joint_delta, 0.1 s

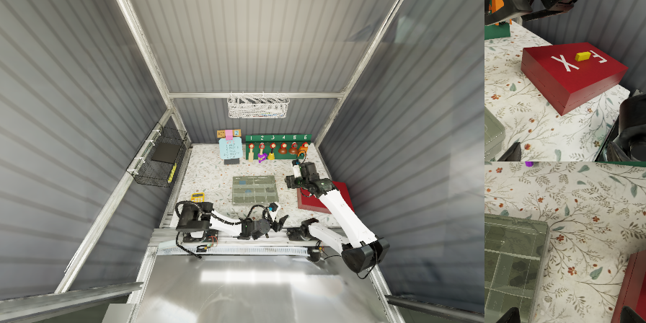R joints 16 55 54 -50 2 6, 256 -234 197, 61 15 -78, 19 -98 -4, 70. L joints -93 96 43 41 -36 -23, 76 -147 164, 55 -82 -18, -77 -58 27, 63. Camera -147 49 897, 61 1 -79, -1 -100 -2

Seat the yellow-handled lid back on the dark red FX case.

R491491486523522488501 L500500500500500500499
